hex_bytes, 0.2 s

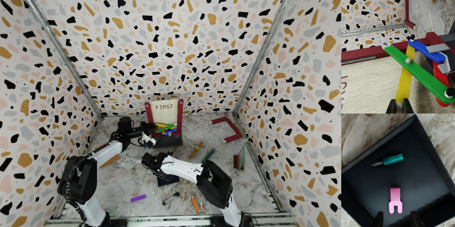R -48 816 281, 7 98 19, 93 0 -36, 31. L -106 648 494, 87 22 45, -24 97 -2, 8. Camera 865, -2 73 68, 100 2 0

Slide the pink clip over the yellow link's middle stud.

7F581B8757FE8007F2A80800800800800800800FFF
